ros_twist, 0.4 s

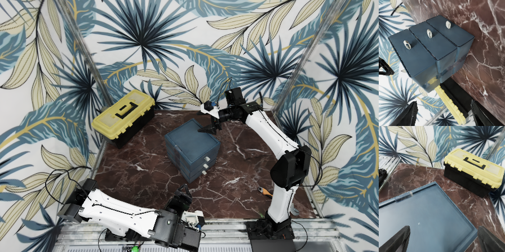R 388 1 302, 4 90 -43, 99 3 15, 88. L 104 86 205, 85 -19 -48, -35 48 -81, 66. Camera -114 62 894, 63 -2 -78, -1 -100 1

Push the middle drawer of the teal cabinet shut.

right_twist: {linear: {x: 0.000, y: -0.003, z: 0.000}, angular: {x: -0.01, y: 0.01, z: 0.00}}
right_gripper: {position: 0.089}
left_twist: {linear: {x: 0.000, y: 0.000, z: 0.000}, angular: {x: 0.00, y: 0.00, z: 0.00}}
left_gripper: {position: 0.067}
